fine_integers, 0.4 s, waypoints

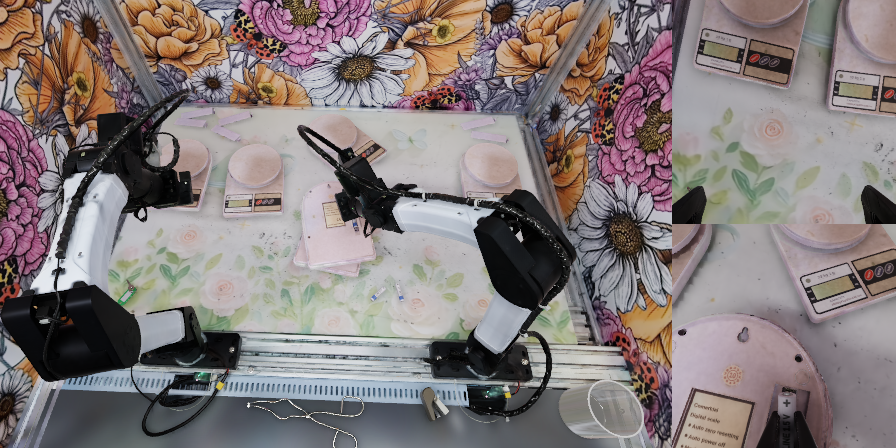R 350 -25 101, 64 23 -73, 39 -92 5, 9. L 266 362 194, 40 8 -91, 21 -98 0, 93. Camera -167 -12 842, 51 2 -86, 4 -100 0
34997,-2528,10135,-27666,-5983,-11136,948,26579,36200,19402,-30169,-3158,-6427,9284

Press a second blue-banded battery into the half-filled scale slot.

36188,-2278,10735,-27515,-3317,-12763,0,26622,36280,19451,-30104,-3219,-6517,9300
